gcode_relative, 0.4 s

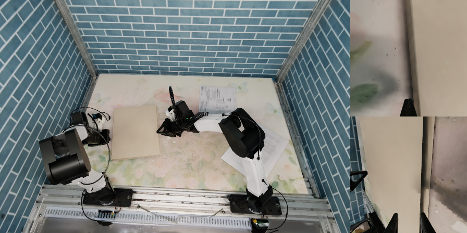R 308 108 50, 5 76 -65, 13 -65 -75, 26. L 267 366 33, 41 -22 -89, 9 -96 28, 0. Camera -181 3 906, 56 4 -82, 5 -100 -1

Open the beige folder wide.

T1 G91 G1 X-0.5 Y2.3 Z-1.6 A0.1 B0.5 C-0.7 S26.5
T2 G91 G1 X-0.5 Y0.4 Z-0.5 A0.2 B0.1 C0.1 S0.0
